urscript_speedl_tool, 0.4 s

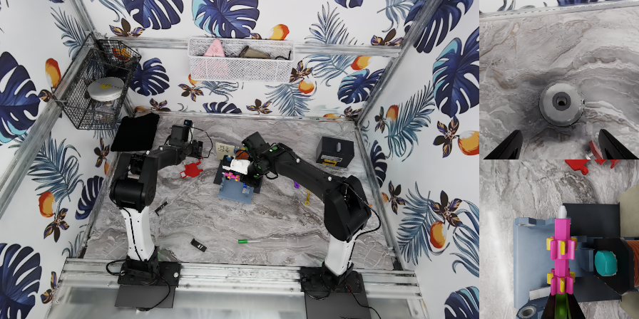R 30 810 464, -40 90 17, 25 -7 97, 10. L -195 878 668, 10 71 69, 99 0 -14, 74. Camera 936, 2 83 56, 100 -2 0

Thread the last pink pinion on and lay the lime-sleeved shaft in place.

speedl(in_tool([-0.005, -0.001, 0.006, 0.03, -0.09, -0.01]), a=5) # right
rq_move(255) # right
speedl(in_tool([-0.001, 0.000, 0.000, 0.00, -0.01, 0.00]), a=5) # left
rq_move(53) # left
